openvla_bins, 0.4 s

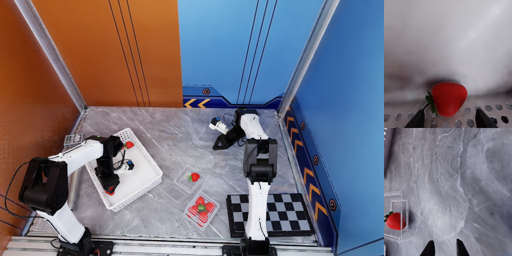R 116 90 1013, -63 52 58, 54 -24 80, 23. L -359 252 922, -13 79 60, 62 53 -57, 54. Camera 920, -1 -64 -77

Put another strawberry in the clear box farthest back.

128 128 128 128 128 128 60 127 134 133 128 128 128 146
